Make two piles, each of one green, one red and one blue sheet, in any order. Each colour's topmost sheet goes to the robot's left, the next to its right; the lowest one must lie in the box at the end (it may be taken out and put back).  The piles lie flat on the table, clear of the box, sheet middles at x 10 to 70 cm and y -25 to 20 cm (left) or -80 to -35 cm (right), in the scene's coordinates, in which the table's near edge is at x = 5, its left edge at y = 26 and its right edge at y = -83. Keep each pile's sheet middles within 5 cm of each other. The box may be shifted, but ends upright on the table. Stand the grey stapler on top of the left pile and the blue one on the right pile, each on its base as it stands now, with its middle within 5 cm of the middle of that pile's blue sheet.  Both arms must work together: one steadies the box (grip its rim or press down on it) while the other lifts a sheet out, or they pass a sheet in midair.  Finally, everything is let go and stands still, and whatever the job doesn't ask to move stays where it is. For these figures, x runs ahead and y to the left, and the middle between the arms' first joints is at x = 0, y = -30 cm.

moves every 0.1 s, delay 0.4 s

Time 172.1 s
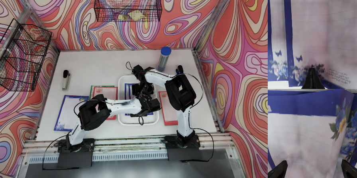C561 R517723361489599496599511511090 L507722331486594531599511511000

R500511497 L501504496
R500511497 L501504496
R500511497 L501504496
R500511497 L499495496
R500511497 L498485496
R500511497 L490477496
R500511497 L481469497
R498509497498499504500 L467465500
R496507497498499506500 L457463503504500501500
R495507496498499508500 L459463507506501500500
R493506496498500509500 L464466512507500500500
R492506496497500510500 L475472514507501500500
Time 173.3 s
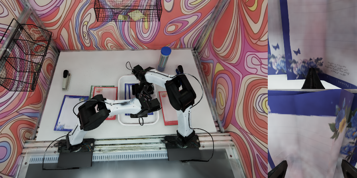C561 R517723361489599496599511511090 L506721327488596525599510510000

R492507496497500510500 L484477514507501501500
R492507496497499509500 L488480514507501501500
R492508496497499508500 L489480513507501501500
R492508496497499506500 L489480513507500501500
